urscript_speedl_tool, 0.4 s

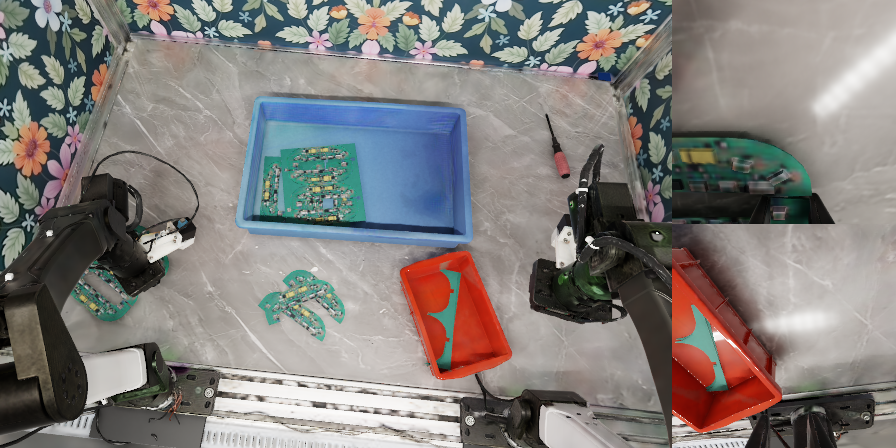R 326 670 149, -1 100 -1, 96 0 -26, 18. L -326 805 228, 1 100 -2, 64 -2 -77, 21. Camera 824, 2 92 38, 100 -2 0

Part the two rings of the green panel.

speedl(in_tool([0.000, 0.000, 0.000, 0.00, 0.00, 0.00]), a=5) # right
rq_move(206) # right
speedl(in_tool([-0.007, 0.000, -0.025, -0.02, 0.52, 0.01]), a=5) # left
rq_move(215) # left
